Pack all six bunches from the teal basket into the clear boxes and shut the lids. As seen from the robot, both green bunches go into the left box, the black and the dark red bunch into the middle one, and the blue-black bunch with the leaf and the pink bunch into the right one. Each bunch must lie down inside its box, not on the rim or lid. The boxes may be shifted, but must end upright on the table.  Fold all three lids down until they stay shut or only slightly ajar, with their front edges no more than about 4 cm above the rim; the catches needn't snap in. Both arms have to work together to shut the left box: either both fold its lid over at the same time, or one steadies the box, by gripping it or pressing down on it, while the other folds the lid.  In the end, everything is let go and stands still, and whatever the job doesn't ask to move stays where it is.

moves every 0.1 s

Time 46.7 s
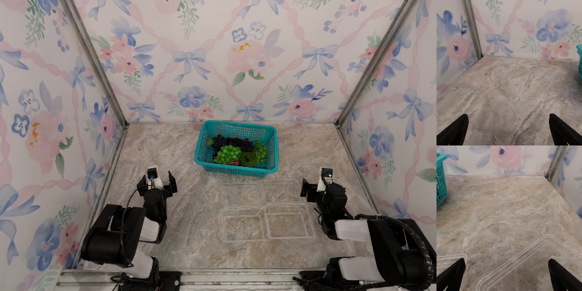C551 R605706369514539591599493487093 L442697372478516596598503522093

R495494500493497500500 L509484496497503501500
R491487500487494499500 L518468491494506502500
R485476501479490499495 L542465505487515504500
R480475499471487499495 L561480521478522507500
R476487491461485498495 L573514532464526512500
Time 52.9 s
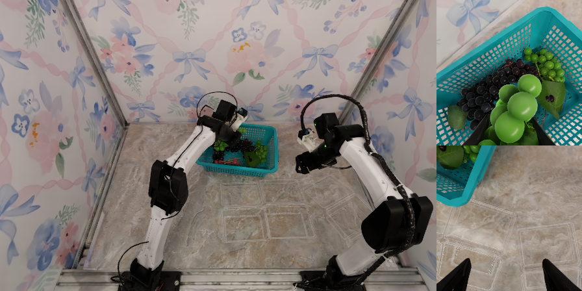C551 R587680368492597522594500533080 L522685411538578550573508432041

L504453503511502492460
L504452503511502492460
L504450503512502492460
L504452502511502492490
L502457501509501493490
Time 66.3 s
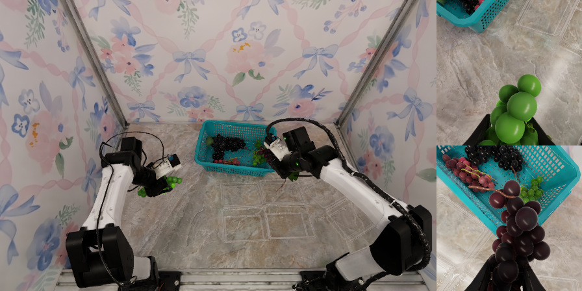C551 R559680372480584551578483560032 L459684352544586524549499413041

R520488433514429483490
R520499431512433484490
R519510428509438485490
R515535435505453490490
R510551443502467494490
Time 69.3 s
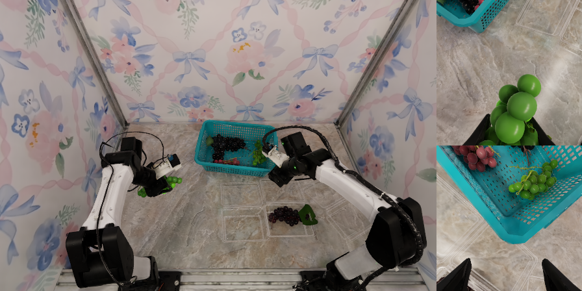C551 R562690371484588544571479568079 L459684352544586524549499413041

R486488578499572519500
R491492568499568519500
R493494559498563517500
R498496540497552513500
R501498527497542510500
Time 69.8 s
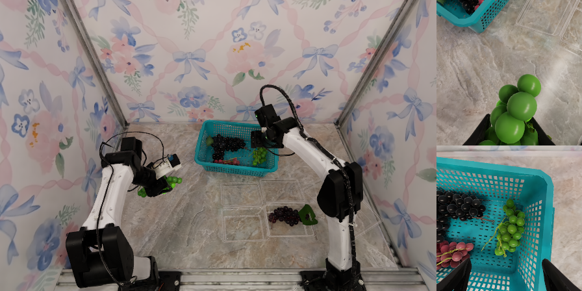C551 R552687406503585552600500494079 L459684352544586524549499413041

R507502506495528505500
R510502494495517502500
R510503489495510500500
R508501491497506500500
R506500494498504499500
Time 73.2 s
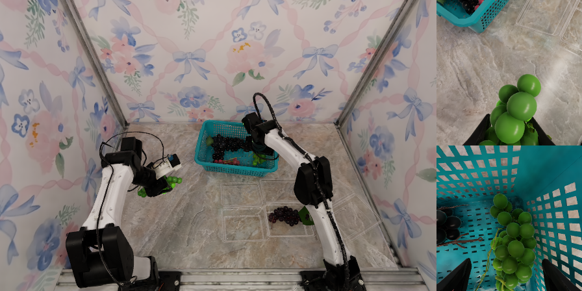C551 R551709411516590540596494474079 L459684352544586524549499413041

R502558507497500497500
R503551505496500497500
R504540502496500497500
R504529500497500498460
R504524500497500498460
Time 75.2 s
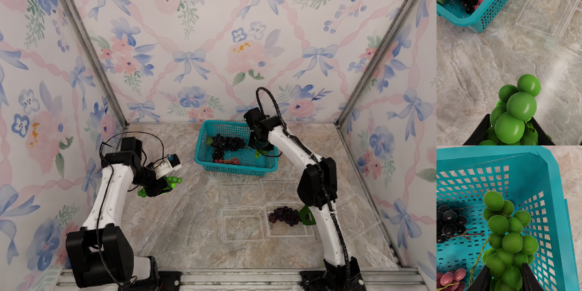C551 R553696409516588545596496474029 L459684352544586524549499413041

R507410485518500507490
R502441494514500505490
R501472496507500502490
R499488498504500501490
R499489499503500501490
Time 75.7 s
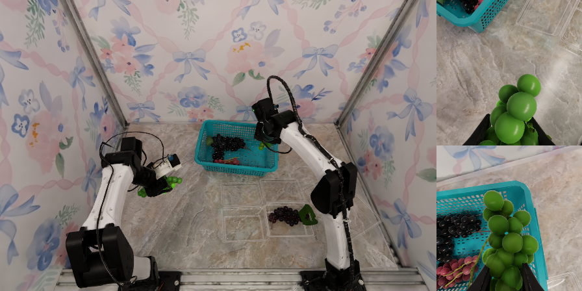C551 R554681407512583554596503473029 L459684352544586524549499413041

R499487499504500501490
R499485500504500501490
R499485500504500501490
R500486500504500501490
R501486500503500501490
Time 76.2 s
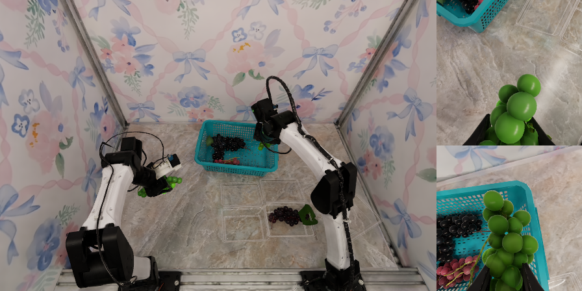C551 R554680407512583555596504474029 L459684352544586524549499413041

R501488500503500501490
R501494500
hold
R500502500
R500503500
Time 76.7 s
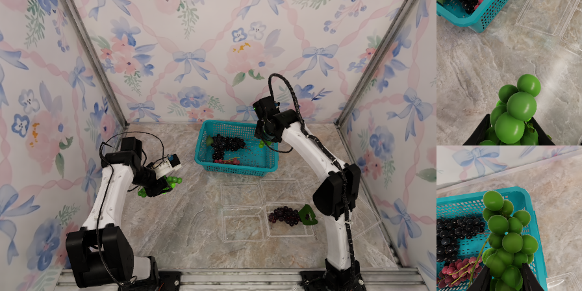C551 R554677407511581557596505474029 L459684352544586524549499413041

R500503500
R500503500
R500503500
R500503500
R500503500
R500503500
R500503500
R500503500
R500503500
R500503500
R500503500
R497502490499492497490
R494503480498483495490
R487499462498468491490
R478485452501455491490
R470476443503443490490
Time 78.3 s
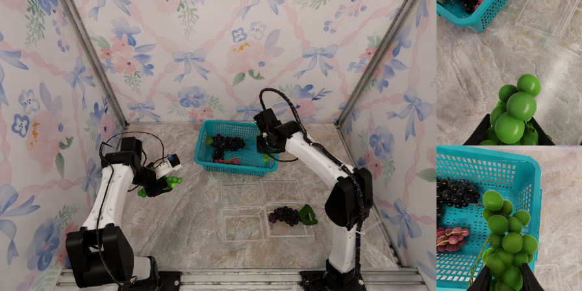C551 R553683392506585552600491504029 L459684352544586524549499413041

R466475439504435490490
R465482437506431488490
R465489434507429487490
R464493432509428486490
R464492431512427487490
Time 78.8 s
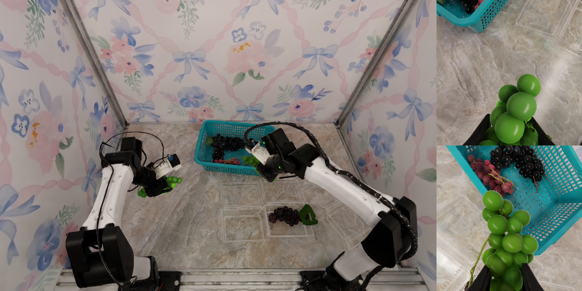C551 R544679365478585548561474575029 L459684352544586524549499413041

R465499433513433490490
R468508434512439492490
R472528442509456496490
R474543450506472499490
R477552459503485502490
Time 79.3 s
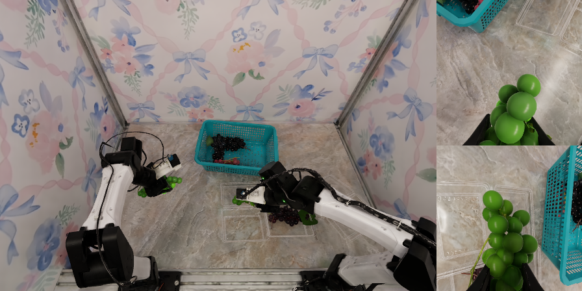C551 R536691339463586535503463593029 L459684352544586524549499413041

R478551467503493504490
R481540484504499507490
R483531496504502509490
R485526505503503509490
R486529507502503508490
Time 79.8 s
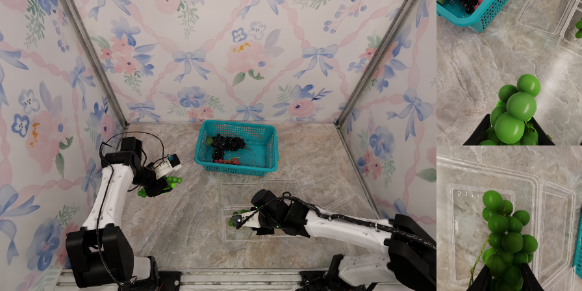C551 R533709330462586534497462592029 L459684352544586524549499413041

R489520505501502507490
R491509503500502506490
R491497501500502506540
R492495499500502505540
R494493495499501504540
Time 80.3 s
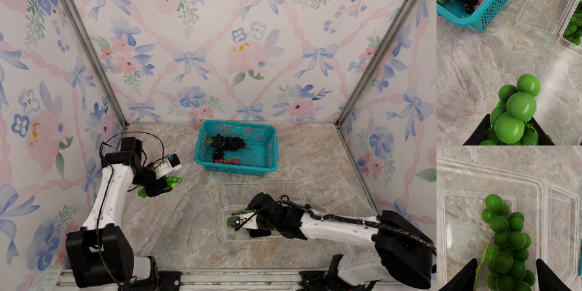C551 R531714332460584537499459591069 L459684352544586524549499413041

R496492492498501503514
R497487493498501503508
R499485494498501502500
R499468496497501502500
R497451497497501502500
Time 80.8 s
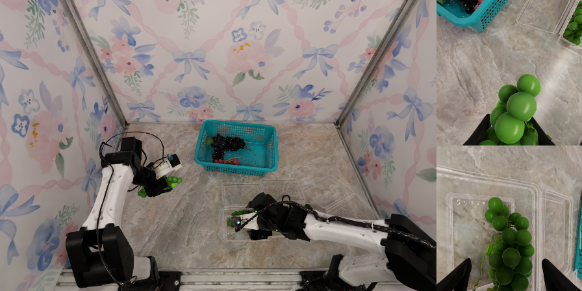C551 R531708331459583537499458591079 L459684352544586524549499413041

R493437511497507506500
R493436522496513507500
R493462543492524510500
R492485561490532513500
R489505573488538516500
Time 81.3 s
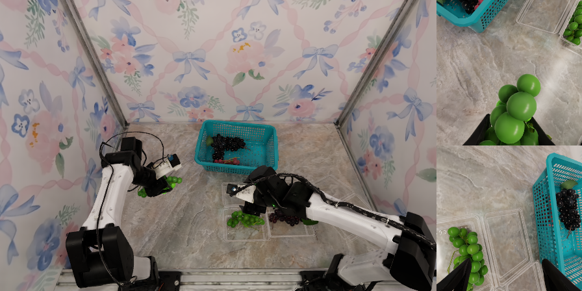C551 R526689347458578547525461588079 L459684352544586524549499413041

R483504579490540520500
R476492584494541525500
R473482588497542528500
R474482590498543528500
R476486589497544527500
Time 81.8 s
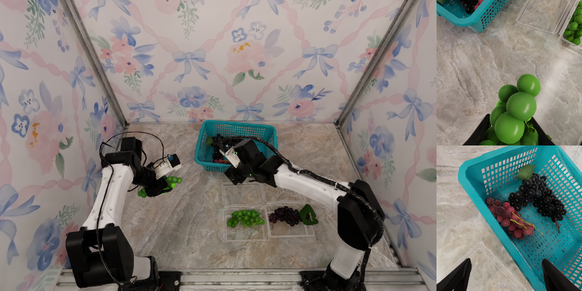C551 R518689380468573560572478565079 L459684352544586524549499413041

R480491585496543526500
R484495580495542524500
R492499563494536520500
R497503548493530516500
R503508523493520509500
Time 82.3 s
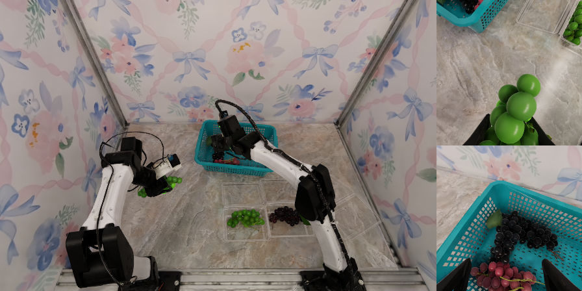C551 R509685410478566572596501528079 L459684352544586524549499413041

R506510508494512505500
R507512499494507502500
R505510500496504501500
R503508501497503501500
R502507502498503501500
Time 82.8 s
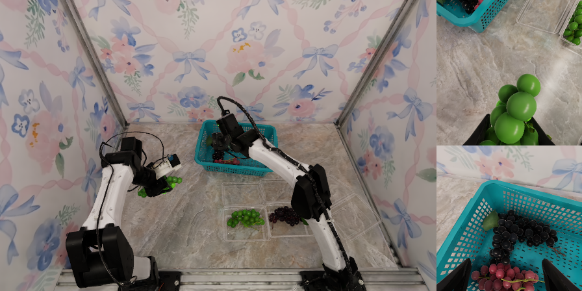C551 R510686410481568571597504522079 L459684352544586524549499413041

R502506502498502501500
R501505502
R501503502
hold
hold
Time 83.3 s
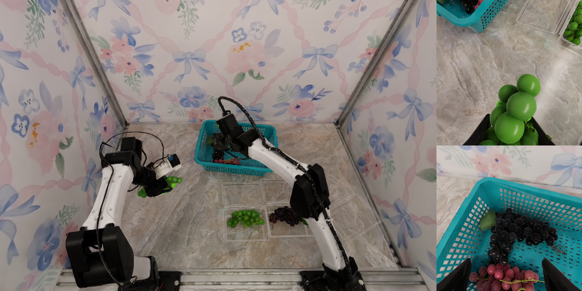C551 R511688410483569570598505519079 L459684352544586524549499413041

hold
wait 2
R495514501498498498500
R490529501495497497500
R485549502492495494500
R483563499489493492500
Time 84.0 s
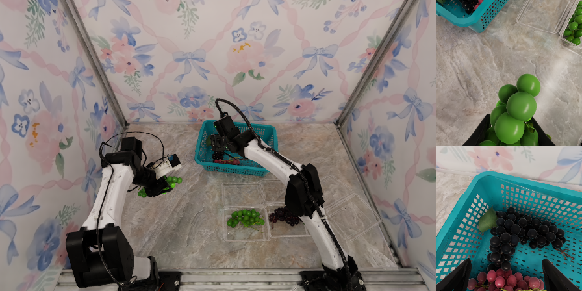C551 R509696413484572568598504520079 L459684352544586524549499413041

R487560499490493493500
R491550499492494494500
R495537501496495497500
R494529504499496499500
R494528506501496500500
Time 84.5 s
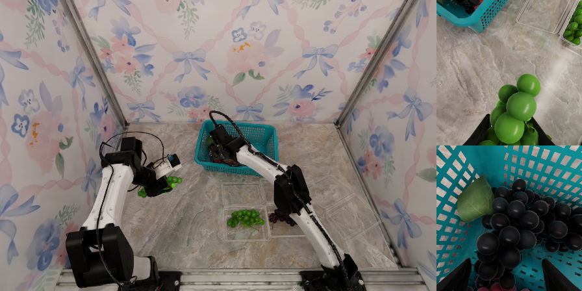C551 R506714414485578561597500523079 L459684352544586524549499413041

R495533508501497500500
R497529505
R499521502
R499510501500497500460
R499504500501497500460
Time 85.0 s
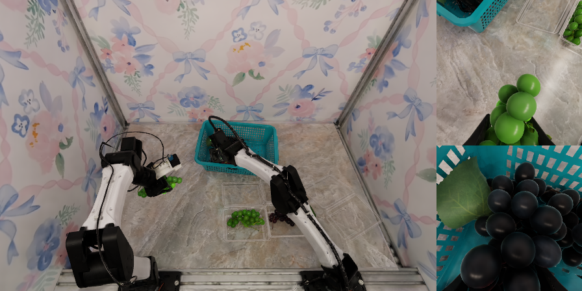C551 R505721415484578561597501525051 L459684352544586524549499413041

R500503500500498499460
R503503498499499498460
R504502496498500498466
R503503496498500498473
R503503496498500499473
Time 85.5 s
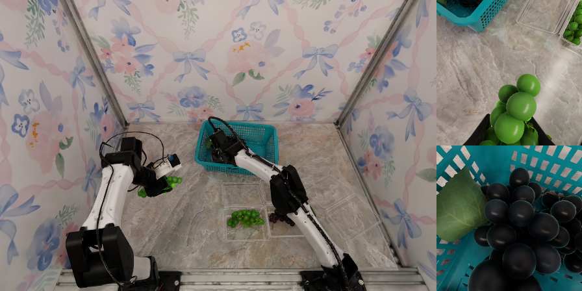C551 R504721416483577562596500526027 L459684352544586524549499413041

R503502496498500499473
R503486496499500500490
R503470496501500501490
R503452496503500502490
R501434499506501505490
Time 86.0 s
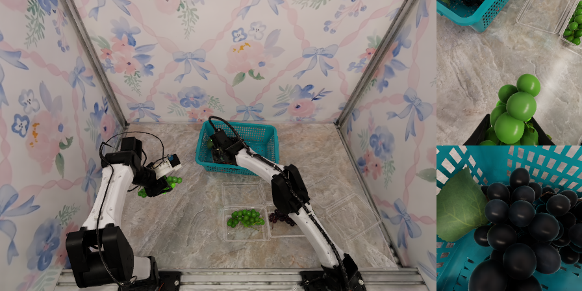C551 R506720414485579559596499527027 L459684352544586524549499413041

R499417501509501507490
R498403501512501509490
R503391495513501510490
R508385488513501510490
R510395485512501509490
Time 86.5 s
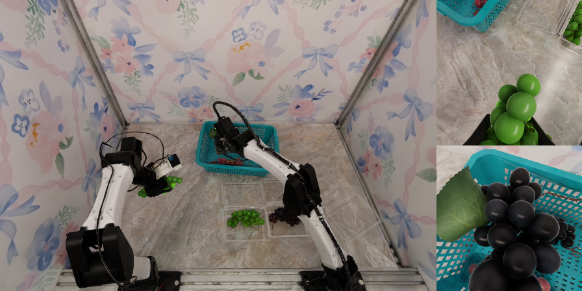C551 R510694410482576563596501527027 L459684352544586524549499413041

R509411485511501508490
R503443492508501506490
R500469497505501504490
R497482502504501503490
R496483503505501503490
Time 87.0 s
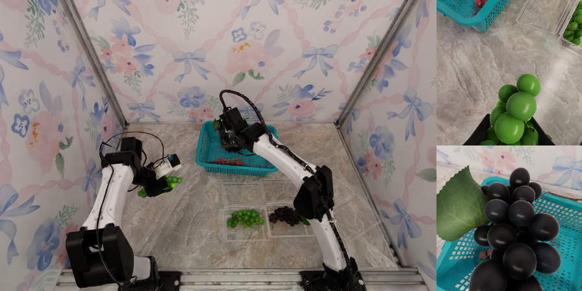C551 R513681406480574565596502527026 L459684352544586524549499413041

R494481505506501504490
R493480506507501505490
R494480507507501505490
R495480507506501504490
R496482505505501504490
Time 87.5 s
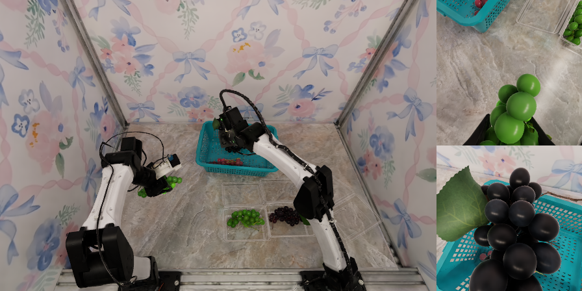C551 R513680406480572566596503526026 L459684352544586524549499413041

R497485503504501503490
R498491502503501502490
R499494500
R499495499
R499496498
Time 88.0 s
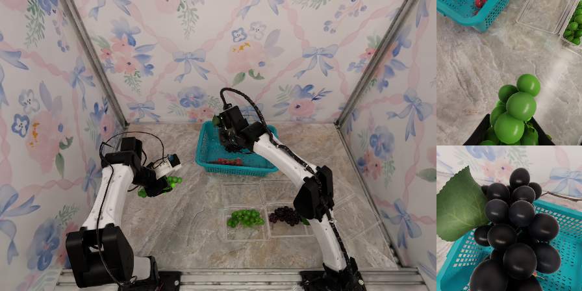C551 R512677408479570569597504525026 L459684352544586524549499413041

R499496498
R500497498
R501497499
R501498500
hold
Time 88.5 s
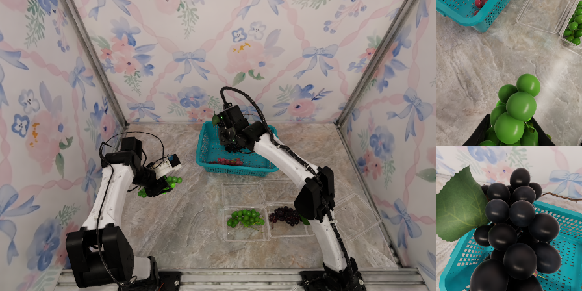C551 R512675407479569569597504526026 L459684352544586524549499413041

R501503500
R501503500
R500503500
R500503500
R500503500
R500503500
R513503492499504501490
R526503485498509503490
R547502472498517505490 L518500494501503499490
R559493467500522509490 L536501487501505499490
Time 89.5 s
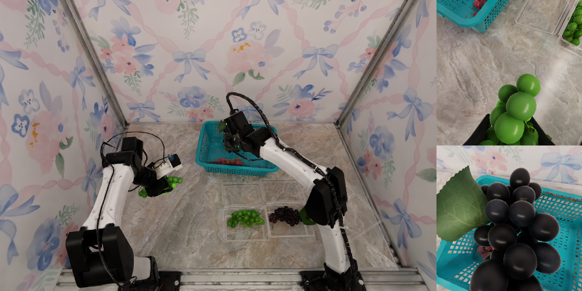C551 R518679401483572567598505520026 L459684352544586524549499413041

R568489464502527511490 L559502478501507498490
R573488466503530512490 L568502474502507497490
R575493466502532512490 L571503475503505497490
R575500464500532511490 L570504479503503497490
R576505462498532510490 L571505482503501497490
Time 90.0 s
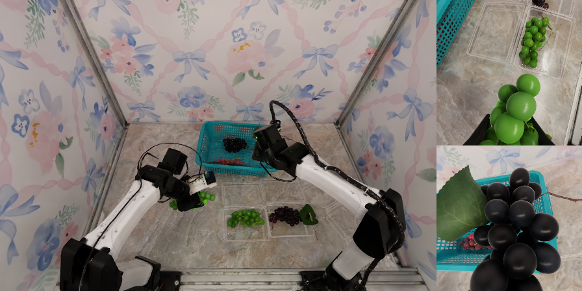C551 R549672382499570572596520483026 L492687337551585512528497404041

R577508459497532509490 L571504485504500496490
R580511455495532508490 L572503487504500496490
R581514452494532508490 L574505489504500496490
R580516451493532507490 L575509490504499496490
R579519450492531507490 L577506491505500494490
